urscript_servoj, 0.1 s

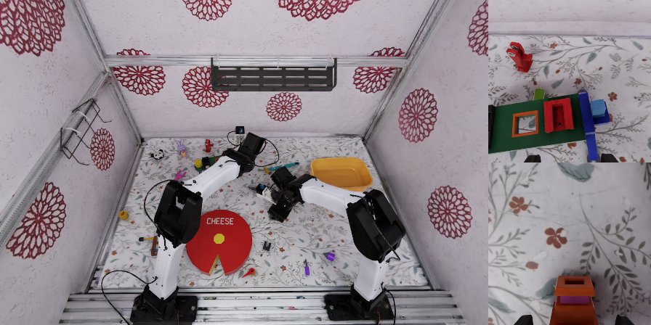R joints 32 109 73 -40 -7 -23, 321 -72 38, 15 22 -96, 84 -55 0, 54. L joints -34 122 104 -31 -36 -25, 510 83 163, 77 19 -61, 14 -98 -13, 38. Camera -129 61 885, 64 -1 -77, -1 -100 0
servoj([0.5655, 1.8984, 1.2674, -0.7009, -0.1204, -0.3928]) # right
rq_move(98) # right
servoj([-0.5858, 2.1340, 1.8068, -0.5440, -0.6235, -0.4374]) # left
rq_move(143) # left

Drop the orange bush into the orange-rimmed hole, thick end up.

servoj([0.5666, 1.9157, 1.2467, -0.6623, -0.1177, -0.3886]) # right
rq_move(97) # right
rq_move(141) # left
